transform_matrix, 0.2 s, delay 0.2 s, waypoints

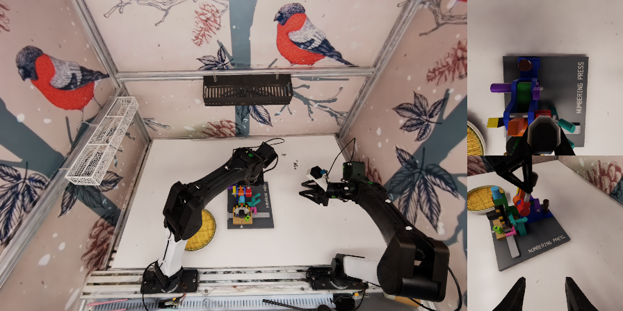R 282 -209 181, 37 77 -52, 90 -44 -1, 37. L 333 2 163, 33 -2 -94, 0 -100 2, 21. Camera -119 63 883, 64 0 -77, -2 -100 -1
right matrix: 0.232 0.900 0.368 0.282 0.465 -0.435 0.771 -0.209 0.855 -0.008 -0.519 0.181; gripper: 0.037
left matrix: 0.943 -0.001 0.332 0.333 0.005 -1.000 -0.019 0.002 0.332 0.020 -0.943 0.163; gripper: 0.021

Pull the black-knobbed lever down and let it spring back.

right matrix: 0.232 0.901 0.366 0.282 0.468 -0.433 0.770 -0.209 0.853 -0.007 -0.522 0.182; gripper: 0.036
left gripper: 0.036
